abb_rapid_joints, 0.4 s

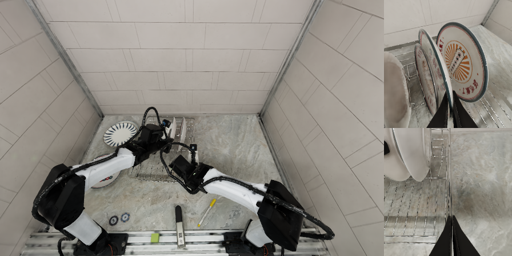R joints 53 90 59 -32 34 47, 293 -76 115, 67 -4 -74, -5 -100 1, 2. L joints -30 99 67 -3 3 -4, 421 37 154, 66 -47 -58, -52 -85 9, 6. Camera -52 -61 806, 65 -1 -76, -1 -100 1
T_ROB_R: MoveAbsJ [52.7,90.1,59.4,-32.0,34.1,46.5], vmax, fine, tool0;
T_ROB_R: g_MoveTo 2.2;
T_ROB_L: MoveAbsJ [-30.0,99.1,66.6,-2.7,3.4,-3.9], vmax, fine, tool0;
T_ROB_L: g_MoveTo 5.6;

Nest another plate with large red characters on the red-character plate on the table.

T_ROB_R: g_MoveTo 0.0;
T_ROB_L: MoveAbsJ [-27.2,96.9,62.6,2.1,8.7,-6.6], vmax, fine, tool0;
T_ROB_L: g_MoveTo 0.0;
